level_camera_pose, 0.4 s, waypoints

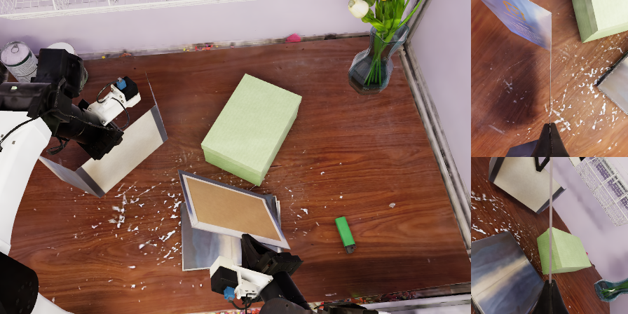R 7 680 163, -46 28 84, 53 -68 51, 2. L -253 683 369, 24 94 25, 73 0 -69, 1. Camera 874, -2 90 43, 100 2 0
R502670291454528584553432551002 L437671342524594525573500431001

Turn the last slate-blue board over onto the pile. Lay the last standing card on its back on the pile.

R498687288465529589518409536000 L437671342524594525573500431000
